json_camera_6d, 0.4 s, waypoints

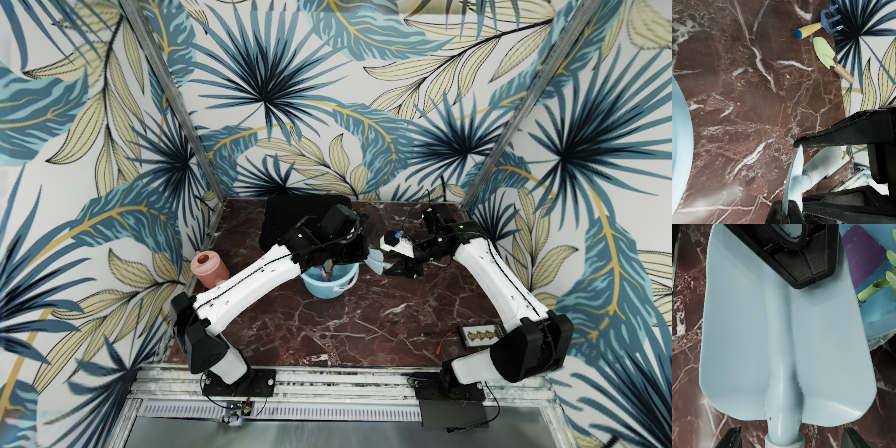R 152 118 737, -73 39 56, 9 -76 65, 51. L 82 77 703, 63 15 76, 77 -23 -59, 2. Camera 886, 3 -62 -78
{"right": {"position": [0.152, 0.118, 0.737], "rotation": [-0.675, -0.522, -0.521, 0.086, -0.758, 0.647], "gripper": 0.051}, "left": {"position": [0.082, 0.077, 0.703], "rotation": [-0.085, -0.961, 0.262, 0.773, -0.229, -0.591], "gripper": 0.002}}

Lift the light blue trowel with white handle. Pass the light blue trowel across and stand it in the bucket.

{"right": {"position": [0.169, 0.110, 0.726], "rotation": [-0.676, -0.519, -0.523, 0.087, -0.761, 0.643], "gripper": 0.052}, "left": {"position": [0.085, 0.073, 0.701], "rotation": [-0.094, -0.963, 0.252, 0.757, -0.233, -0.610], "gripper": 0.000}}
